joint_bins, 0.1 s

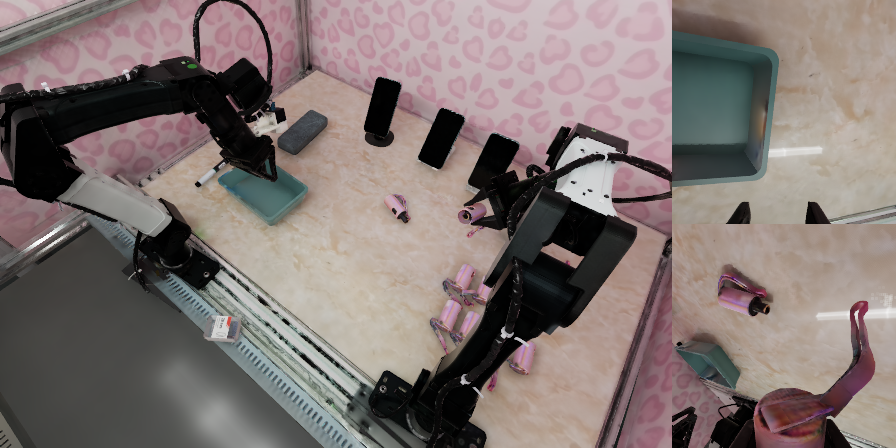R joints -2 109 96 -81 -37 24, 350 -220 155, -3 60 -80, -47 -71 -52, 31. L joints -19 66 58 -64 15 -20, 211 189 155, 19 -34 -92, -4 -94 34, 28. Camera -169 -224 733, 49 31 -81, 53 -84 0

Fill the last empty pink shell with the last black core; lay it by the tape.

126 133 136 126 138 119 0 131 129 126 129 121 136 81
